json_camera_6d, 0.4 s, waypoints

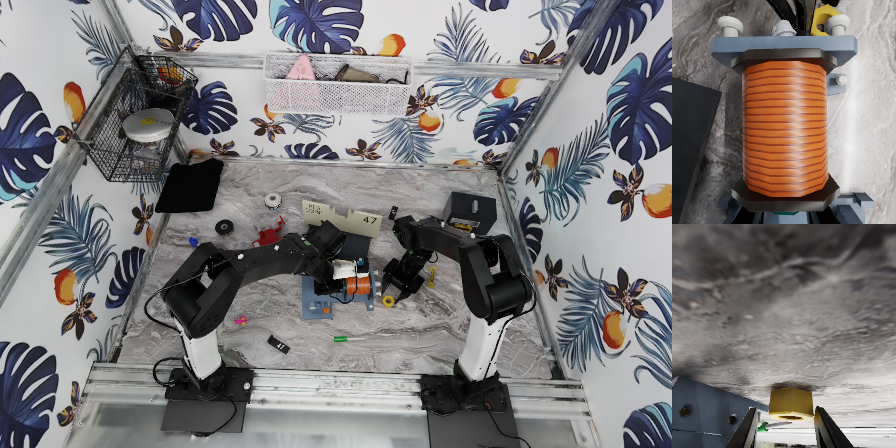R 153 198 970, -34 76 56, 79 55 -28, 39. L 9 167 954, 42 49 77, 7 83 -56, 26. Camera 936, 2 -56 -83
{"right": {"position": [0.153, 0.198, 0.970], "rotation": [0.517, -0.346, 0.783, 0.787, 0.552, -0.276], "gripper": 0.039}, "left": {"position": [0.009, 0.167, 0.954], "rotation": [0.906, -0.285, -0.313, 0.066, 0.825, -0.561], "gripper": 0.026}}

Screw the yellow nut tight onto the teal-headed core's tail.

{"right": {"position": [0.150, 0.211, 0.973], "rotation": [0.507, -0.342, 0.791, 0.799, 0.531, -0.283], "gripper": 0.040}, "left": {"position": [0.009, 0.167, 0.954], "rotation": [0.905, -0.285, -0.314, 0.066, 0.826, -0.560], "gripper": 0.012}}
